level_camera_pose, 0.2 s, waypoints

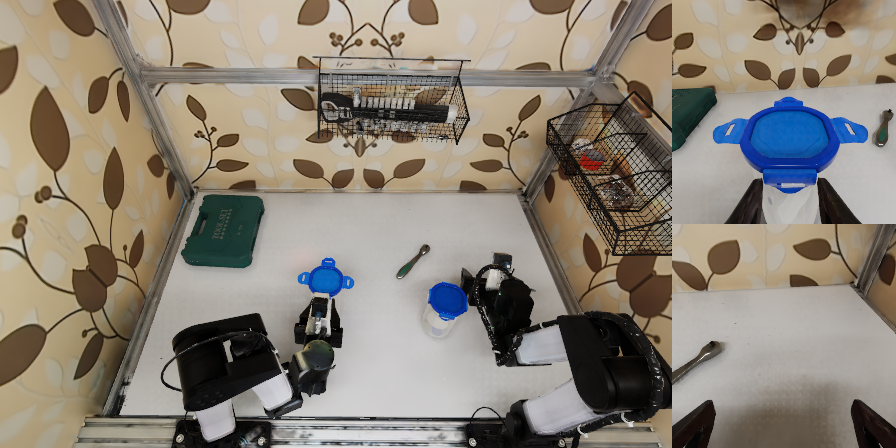R 377 792 493, 8 34 94, 100 1 -9, 95. L -29 760 393, 9 12 99, 100 2 -9, 41. Camera 885, 0 77 64, 100 0 0
R594698373508534594600501491095 L493690348509512599600502491041

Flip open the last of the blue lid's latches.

L493689349509511599600502491028
